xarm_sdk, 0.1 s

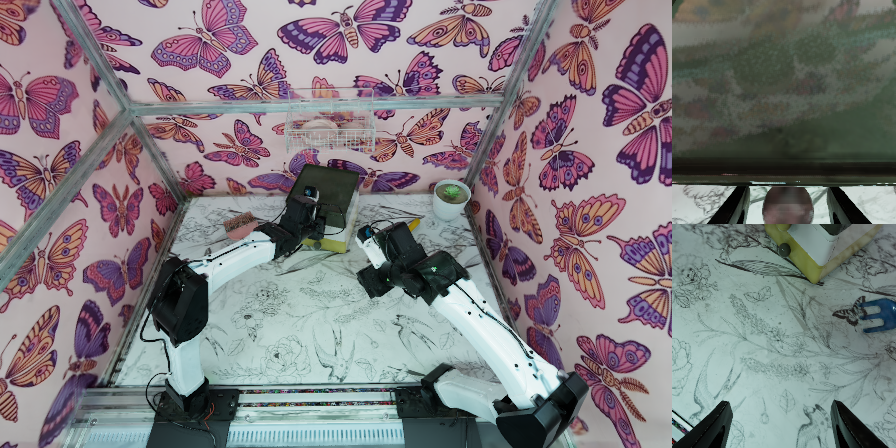R 242 -147 242, 46 33 -82, 57 -82 -1, 68. L 472 10 175, 77 -23 -60, -29 -96 0, 50. Camera -126 -66 895, 63 1 -78, -1 -100 -2
right.set_servo_cartesian([241.5, -147.0, 242.0, -179.2, -34.6, 34.0])
right.set_gripper_position(622)
left.set_servo_cartesian([472.0, 10.1, 175.5, 179.9, -53.3, -16.7])
left.set_gripper_position(456)

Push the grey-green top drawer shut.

right.set_servo_cartesian([243.2, -145.3, 241.7, -179.2, -34.8, 34.1])
right.set_gripper_position(614)
left.set_servo_cartesian([479.6, 8.4, 178.2, 179.6, -54.6, -16.4])
left.set_gripper_position(455)
